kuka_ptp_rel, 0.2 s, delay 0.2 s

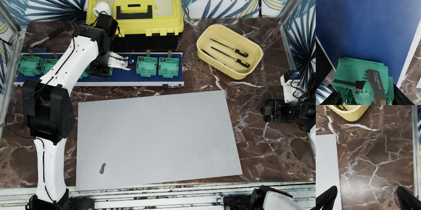R joints -19 71 54 -48 -7 -17, 282 -375 149, 43 -1 -90, -1 -100 1, 92. L joints -17 132 116 -62 -14 78, 488 202 81, 24 17 -96, -97 8 -23, 69. Camera -4 6 871, 39 -1 -92, -2 -100 0

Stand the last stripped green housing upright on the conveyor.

R: GRIP(92.8)
L: PTP_REL {A1 -0.07, A2 -0.05, A3 0.01, A4 -0.03, A5 -0.12, A6 -0.05}
L: GRIP(92.6)
